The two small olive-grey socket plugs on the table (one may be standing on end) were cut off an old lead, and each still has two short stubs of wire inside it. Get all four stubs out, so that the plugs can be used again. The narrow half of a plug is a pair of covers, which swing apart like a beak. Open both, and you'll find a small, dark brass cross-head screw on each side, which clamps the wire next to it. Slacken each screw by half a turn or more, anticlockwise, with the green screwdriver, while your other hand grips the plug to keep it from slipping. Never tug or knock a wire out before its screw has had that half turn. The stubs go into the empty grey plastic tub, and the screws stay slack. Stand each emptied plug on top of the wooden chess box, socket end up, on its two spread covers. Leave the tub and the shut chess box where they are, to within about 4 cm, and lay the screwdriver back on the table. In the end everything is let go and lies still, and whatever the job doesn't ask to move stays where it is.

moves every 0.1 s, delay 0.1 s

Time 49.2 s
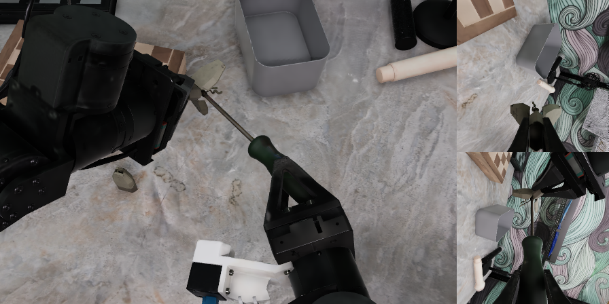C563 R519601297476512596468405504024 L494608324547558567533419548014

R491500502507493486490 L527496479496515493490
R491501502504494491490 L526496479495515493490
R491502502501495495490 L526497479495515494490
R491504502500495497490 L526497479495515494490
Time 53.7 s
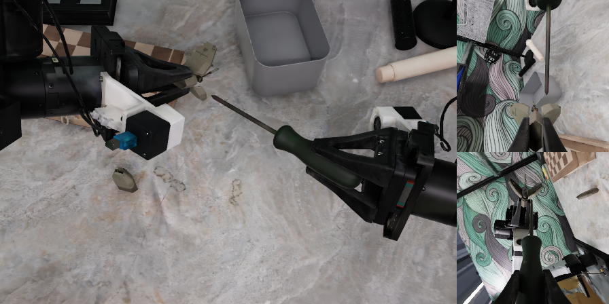C563 R524599299406509532495591458024 L493604325585540534480585451014

R498488502502499502490
R498490501
R498491501
R498492500 L500498501
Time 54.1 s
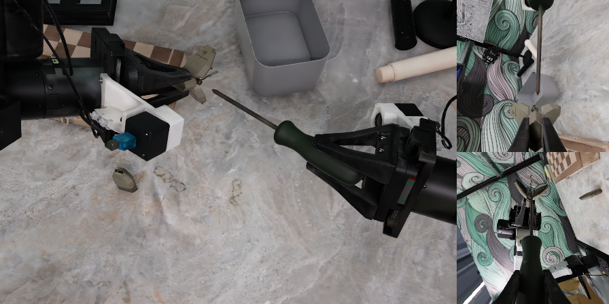C563 R524598300406508533493591459024 L493605325585541534480584450014

R499494500 L500497501
R499497499 L500497501
L500497501
L500497501
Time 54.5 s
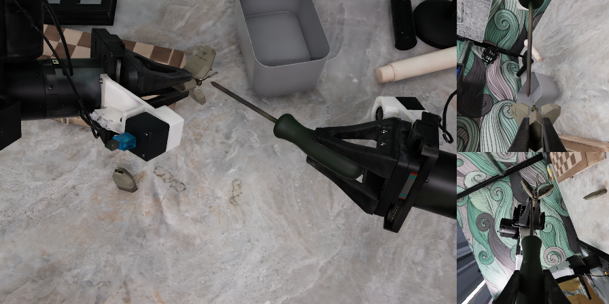C563 R524596300406507533493591460024 L493605325585541534480584449014

L500497501
L500498501
hold
hold
hold
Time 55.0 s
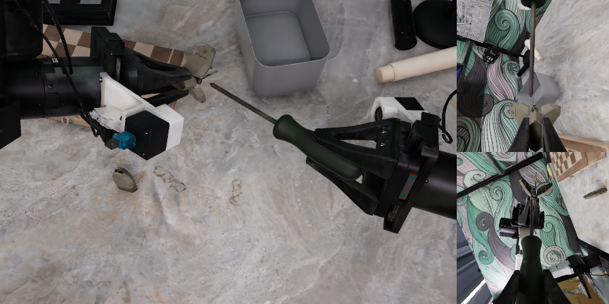C563 R524596300406507532493591460024 L493604325585541534480584450014

L501498500
L503497499
L505495498
L507494496
L507494496
L507495495
L505496496
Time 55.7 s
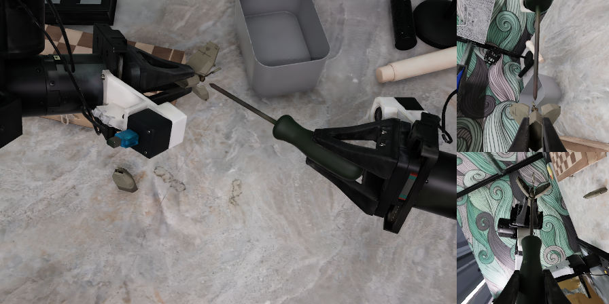C563 R524596300406507532493591460024 L495603325585540533480584450014

L502496498
L501496498
L502496498
L502496498
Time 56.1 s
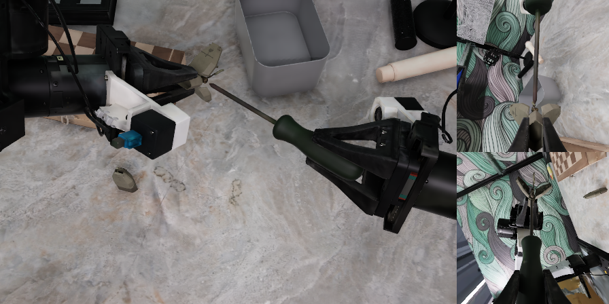C563 R524596300406507532493591460024 L495603325585541533480584450014

L501496498
L500495499
L500496499
L500497499
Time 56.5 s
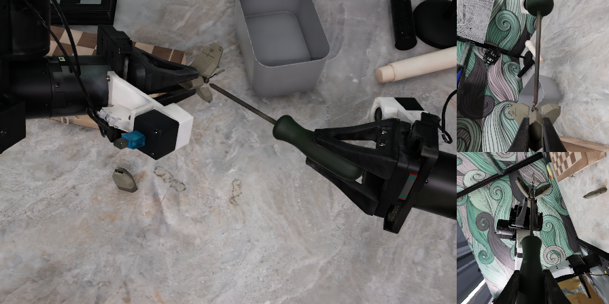C563 R524596300406507532493591460024 L495602324585541534480584450014

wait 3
L500501500
hold
L500502500
L500502500
L500502500
L500502500
L500502500
hold
L500502499
L500502500
hold
L500502500
L500502499
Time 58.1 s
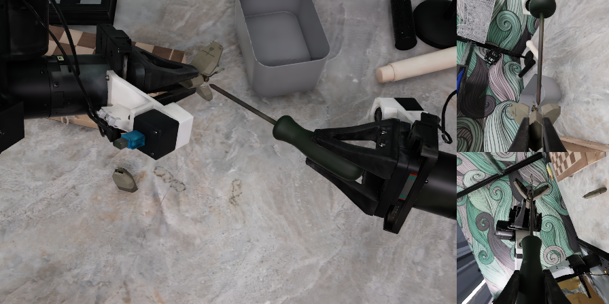C563 R524596300406507532493591460024 L495602324585540535480584450014

L500502499
L500503499
L500503499
L500502499
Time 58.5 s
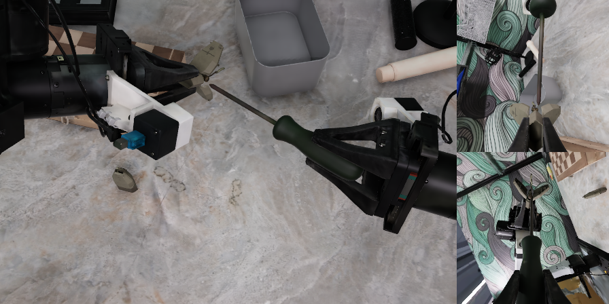C563 R524596300406507532493591460024 L495602324585540535480584450014

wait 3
L503498495499503498490
L505496490498507496490
R501500500 L508496486498509496490
R501501501 L510495484498509496490
